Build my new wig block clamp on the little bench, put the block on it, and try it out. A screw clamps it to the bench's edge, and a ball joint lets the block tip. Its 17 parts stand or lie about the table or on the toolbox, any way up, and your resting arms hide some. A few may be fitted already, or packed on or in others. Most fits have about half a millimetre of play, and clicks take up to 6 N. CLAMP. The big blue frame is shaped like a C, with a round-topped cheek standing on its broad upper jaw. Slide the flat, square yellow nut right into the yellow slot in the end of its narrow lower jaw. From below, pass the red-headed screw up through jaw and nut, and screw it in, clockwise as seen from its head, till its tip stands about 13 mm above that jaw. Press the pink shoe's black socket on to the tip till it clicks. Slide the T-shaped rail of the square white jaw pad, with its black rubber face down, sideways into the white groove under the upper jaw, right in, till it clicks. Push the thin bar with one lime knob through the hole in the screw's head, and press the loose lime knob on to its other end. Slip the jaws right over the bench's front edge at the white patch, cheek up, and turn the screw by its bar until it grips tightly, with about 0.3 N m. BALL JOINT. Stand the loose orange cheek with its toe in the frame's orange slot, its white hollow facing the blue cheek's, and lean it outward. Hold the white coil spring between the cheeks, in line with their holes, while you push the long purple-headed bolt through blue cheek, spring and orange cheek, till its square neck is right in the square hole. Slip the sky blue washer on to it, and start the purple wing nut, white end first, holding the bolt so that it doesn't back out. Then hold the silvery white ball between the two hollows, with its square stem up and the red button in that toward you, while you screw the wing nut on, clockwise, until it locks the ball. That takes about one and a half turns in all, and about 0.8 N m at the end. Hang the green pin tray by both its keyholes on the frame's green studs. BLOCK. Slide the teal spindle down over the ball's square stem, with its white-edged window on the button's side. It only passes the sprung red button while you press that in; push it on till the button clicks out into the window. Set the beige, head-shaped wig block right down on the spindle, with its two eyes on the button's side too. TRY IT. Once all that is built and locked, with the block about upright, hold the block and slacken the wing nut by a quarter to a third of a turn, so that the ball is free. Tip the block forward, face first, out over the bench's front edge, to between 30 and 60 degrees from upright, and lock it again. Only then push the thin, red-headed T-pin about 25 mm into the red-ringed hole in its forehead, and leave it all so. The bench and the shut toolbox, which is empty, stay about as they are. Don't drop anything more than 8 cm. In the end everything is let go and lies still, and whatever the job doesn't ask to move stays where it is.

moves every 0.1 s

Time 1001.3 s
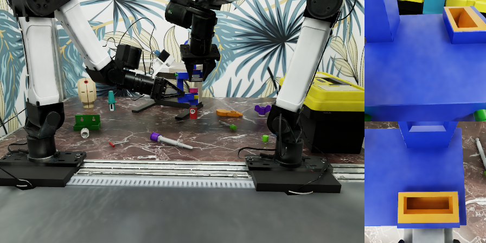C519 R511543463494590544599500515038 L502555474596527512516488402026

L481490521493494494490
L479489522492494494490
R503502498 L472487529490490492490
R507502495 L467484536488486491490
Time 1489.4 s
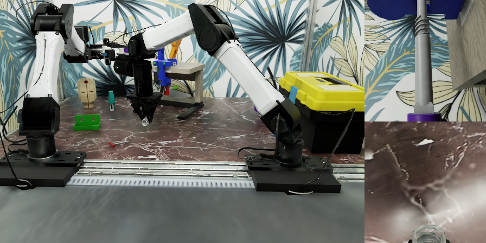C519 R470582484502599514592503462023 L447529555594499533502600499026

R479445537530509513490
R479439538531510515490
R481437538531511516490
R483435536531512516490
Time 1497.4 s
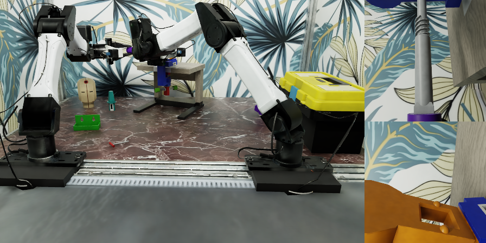C519 R486530541541509591497600492023 L448530559594499535501600499026

R497502503
R497500501
R498498501
hold
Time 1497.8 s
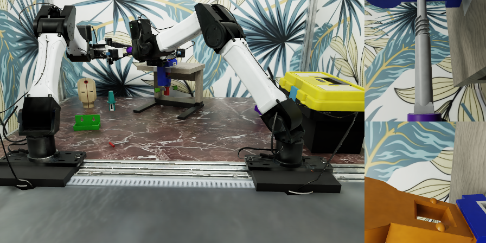C519 R486530541540509591496600492023 L448530559594499535501600499026

hold
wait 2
R501502500 L502499499501499500490
R501502500 L505499498
R501502500 L507499497
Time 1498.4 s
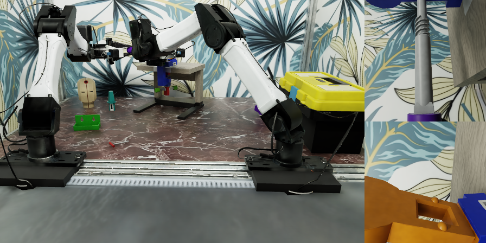C519 R486530541540509591496600492023 L449530559593499535501600499026

R501502500 L509499495
R501502500 L509500494
R501503500 L508500493
R501503500 L509497492
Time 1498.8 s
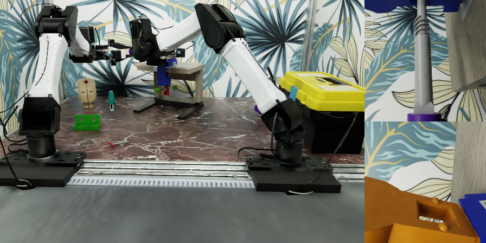C519 R486530542540509591495600493023 L451531559594499535501600499026

R501503500 L510495491
R501503500 L511496491
R500503499 L514496491
R500502499 L516496490
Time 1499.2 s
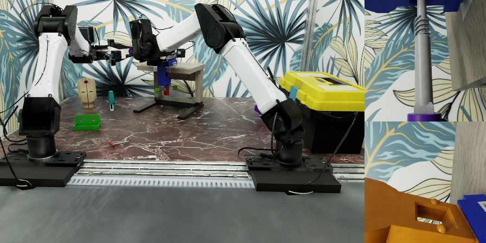C519 R486530542540509591496600492023 L451531558593499537501600500026

L517496490
L517496490
L517496491
L517496491
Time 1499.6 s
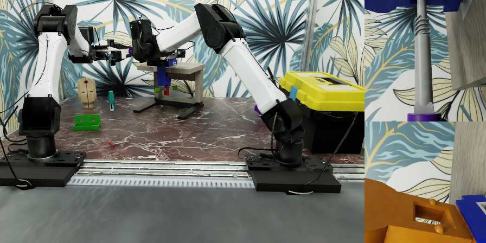C519 R486530542540509591496600492023 L451531558593499537501600500026

L517496491
L517496491
L516496492
L511497495
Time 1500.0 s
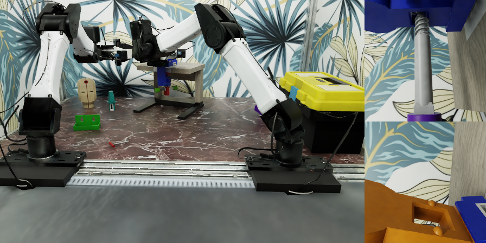C519 R486531542540509591496600492023 L457530556594499535501600500026

L493497500
L491498500
L491498500
L492498500
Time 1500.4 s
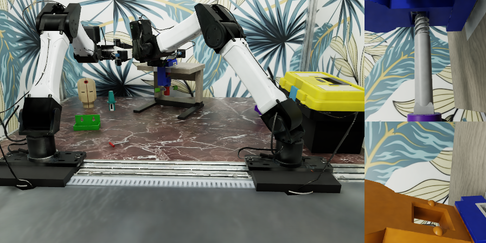C519 R486531542540509591496600492023 L458530555593499536501600500026

L493498500
L495498500
L495498500
L496498500
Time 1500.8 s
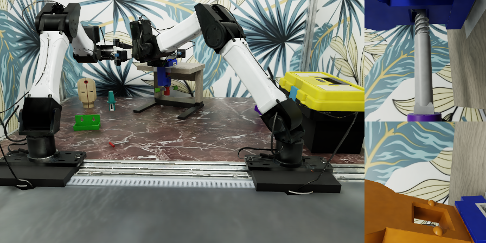C519 R486531542540509591496600492023 L457530556593499536501600499026

L498498500
L500498499
L501498499
L501498499
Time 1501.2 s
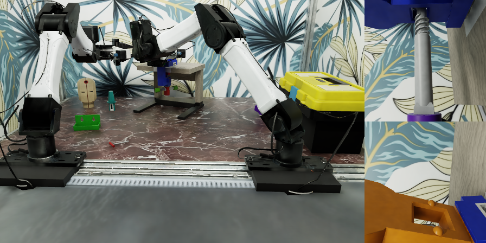C519 R486531542540509591496600492023 L456530556593499536501600500026

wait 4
L502499500
L504499500
L506499499
L506499499
L507499498
L508500498
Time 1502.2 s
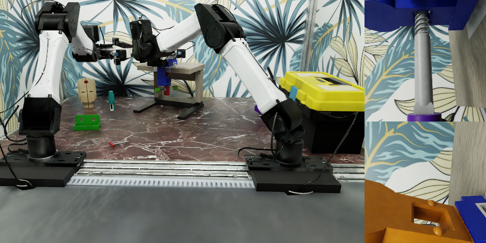C519 R486531542540509591496600492023 L457529555593499536501600500026

L507501498
L505501500
L504500500
L504500500
L504500500
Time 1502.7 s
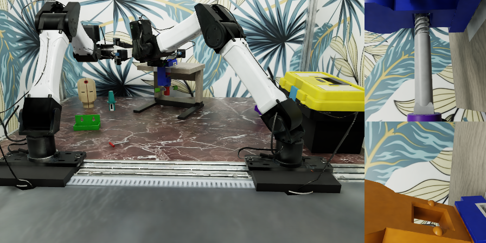C519 R486531542540509591496600492023 L458530555593499536501600500026

L503500500
L502500500
hold
hold
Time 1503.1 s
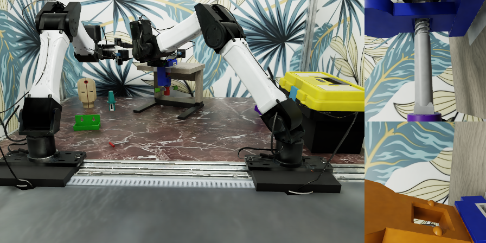C519 R486531542540509591496600492023 L459530554593499536501600500026

hold
L500500500
L502500499
L504500499
L506500498
L508500497
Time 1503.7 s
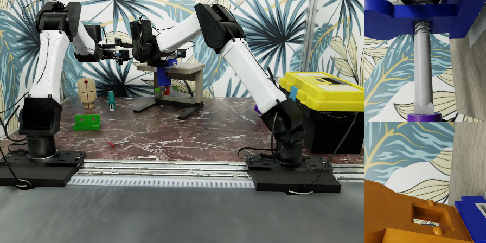C519 R486531542540509591496600492023 L459530554593499536501600500026

L508500497
L508500497
L507500497
L505500499
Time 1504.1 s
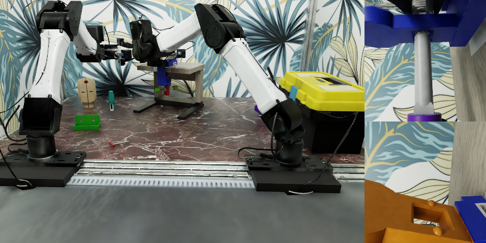C519 R486531542540509591496600492023 L462530553593499536501600499026

L503500500
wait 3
L503500500
L505500499
L507500498
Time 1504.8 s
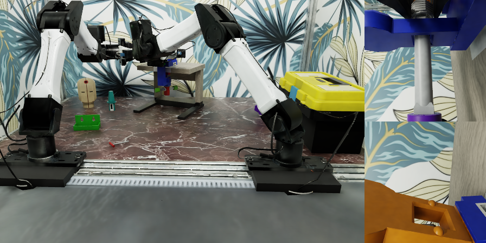C519 R486531542540509591496600492023 L463530553593499536501600500026

L508500497
L506500497
L506500498
L506500498
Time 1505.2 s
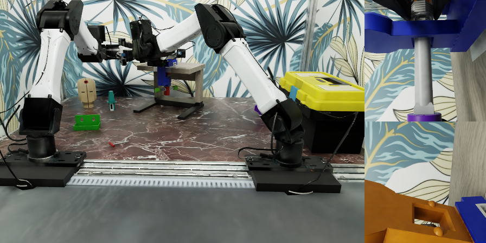C519 R486531542541509591496600492023 L463530552593500537501600500026

L505500498
L505500498
L505500498
L505500499
L504500499
L503500499
L502500499
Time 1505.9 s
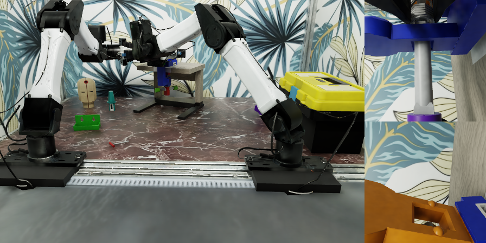C519 R486531541541509591496600492023 L464530552593499536501600500026

L502500500
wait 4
L501501500
L502501499
L504501498
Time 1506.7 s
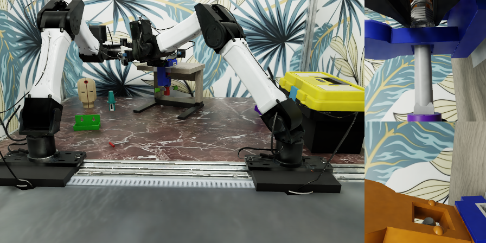C519 R486531541541509591496600492023 L465530552593499536501600500026

L506501497
L505501498
L504501498
hold
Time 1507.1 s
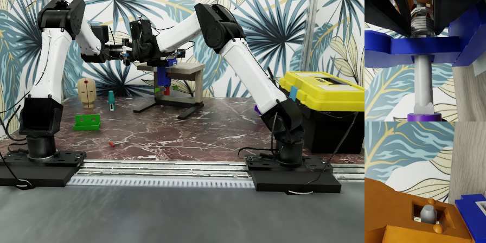C519 R486531542540509591496600492023 L467530551594499535501600500026

L498501501
L497501501
L496501501
L496501501
L497501501
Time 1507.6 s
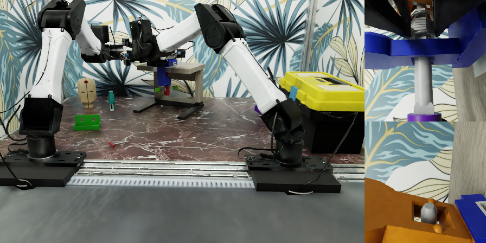C519 R486531542540509591496600492023 L467530551594499535501600500026

L497501501
L497501501
L497501501
L498500501
hold
R501500500500501500514
R501500500500501500507
R501500500500501499505
hold
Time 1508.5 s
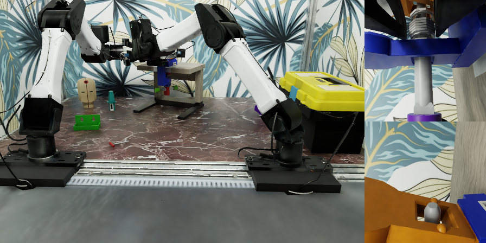C519 R486530542540509591496600492030 L467530551593499536501600500026

R501502500
R500502500
R500502500
R495502487499501497500
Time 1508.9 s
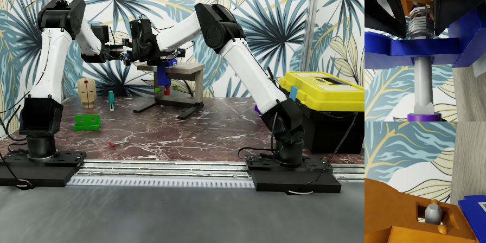C519 R486530541541509591496600492030 L467530551593499536501600500026

R491503475498501496500
R485503464497500496521
R479501455496498496521
R483499463497497497512
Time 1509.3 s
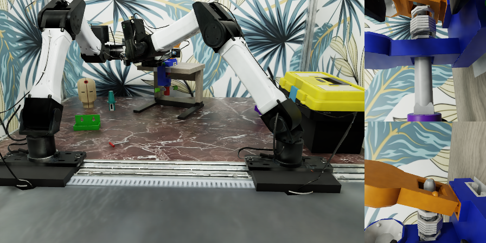C519 R482530534541508591498600492050 L467530551593499536501600500026

R488503472494495493500
R494501481492494491500
R496497483491492489500
R496494482490491488500
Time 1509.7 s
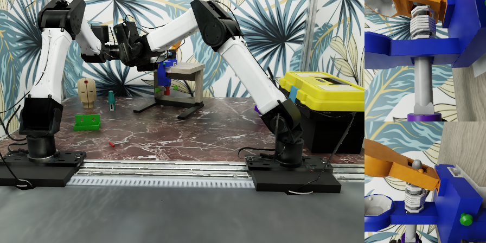C519 R478533528538511592506599486050 L467530551593499536501600500026

R492494480489489486500
R489497478489488484500
R489501477488487483500
R491503478488487482500
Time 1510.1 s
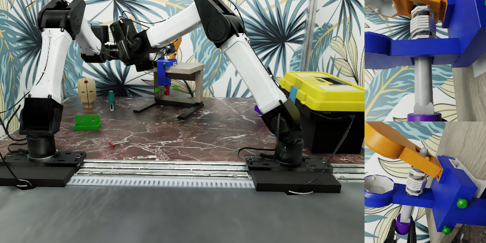C519 R474533522531515594522595478050 L467530551593499536501600500026

R492502478488488483500
R493501478488488483500
R493501477488488483500
R494502476489487482500
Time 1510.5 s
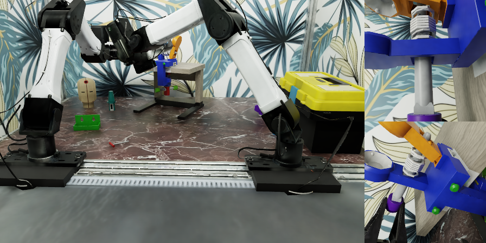C519 R472534517524520595538588472050 L467530551593499536501600500026

R495503475489487482500
R496503475489487482500
R496502475489488483500
R498503475489488482500
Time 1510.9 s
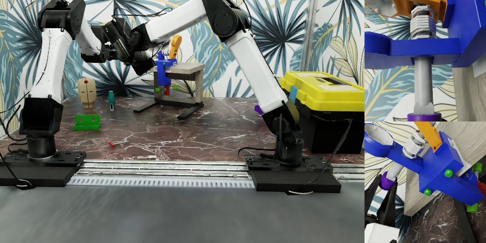C519 R470535512518525595552579469050 L467530551593499536501600500026

R499504474489488482500
R500505474489487482500
R501505474490487482500
R501504473490487482500
